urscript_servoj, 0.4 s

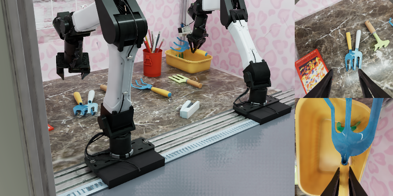R joints -16 136 126 -63 0 -27, 509 -455 94, 27 -8 -96, 17 -98 12, 20. L joints 1 78 56 -37 9 21, 340 284 154, 52 -15 -84, -37 -93 -6, 58. Camera -725 739 562, 74 -54 -40, -59 -81 1
servoj([-0.2834, 2.3820, 2.1981, -1.1016, 0.0030, -0.4725]) # right
rq_move(203) # right
servoj([0.0154, 1.3540, 0.9831, -0.6445, 0.1603, 0.3724]) # left
rq_move(101) # left

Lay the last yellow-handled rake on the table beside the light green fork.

servoj([-0.2865, 2.3512, 2.2516, -1.1732, -0.0013, -0.4738]) # right
rq_move(255) # right
